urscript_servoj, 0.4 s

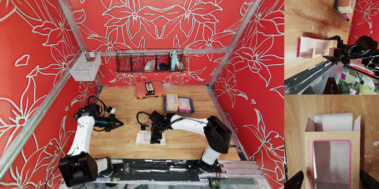R joints 52 98 63 -38 -16 -27, 187 7 62, -5 41 -91, 98 -14 -12, 93. L joints 9 72 63 -81 55 -2, 208 198 222, 14 -81 -56, 12 -55 83, 0. Camera -135 55 868, 67 1 -74, -3 -100 -4
servoj([0.9079, 1.7120, 1.0988, -0.6717, -0.2796, -0.4646]) # right
rq_move(1) # right
servoj([0.1637, 1.2480, 1.1053, -1.4217, 0.9632, -0.0358]) # left
rq_move(255) # left

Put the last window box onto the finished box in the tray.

servoj([0.9170, 1.7120, 1.0946, -0.6700, -0.2789, -0.4565]) # right
rq_move(0) # right
